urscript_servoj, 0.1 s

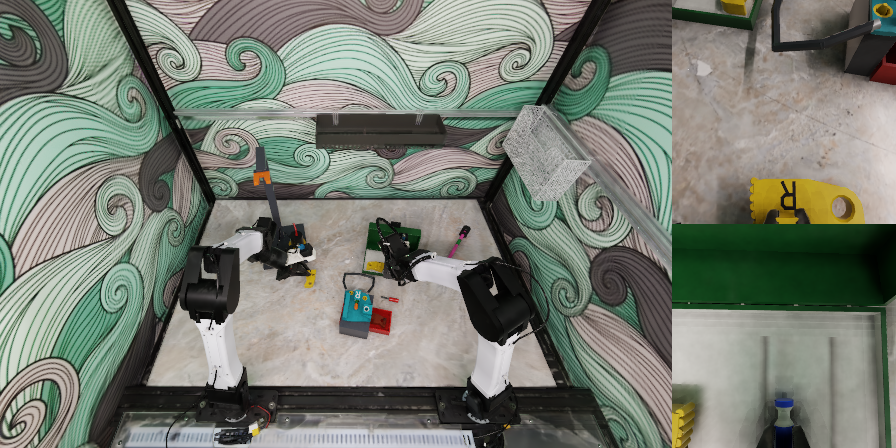R joints 29 111 65 -21 21 34, 395 -156 22, 50 -14 -85, -18 -98 5, 9. L joints -4 116 76 -47 48 84, 362 149 61, -2 -75 -67, -100 1 1, 10. Camera -123 49 879, 64 1 -77, 0 -100 0
servoj([0.5077, 1.9353, 1.1298, -0.3695, 0.3665, 0.5980]) # right
rq_move(230) # right
servoj([-0.0693, 2.0248, 1.3284, -0.8137, 0.8388, 1.4691]) # left
rq_move(228) # left

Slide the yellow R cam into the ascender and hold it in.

servoj([0.5105, 1.7990, 1.0904, -0.3682, 0.3415, 0.5529]) # right
rq_move(255) # right
servoj([-0.1269, 1.7758, 1.1783, -0.7008, 0.8031, 1.1984]) # left
rq_move(255) # left
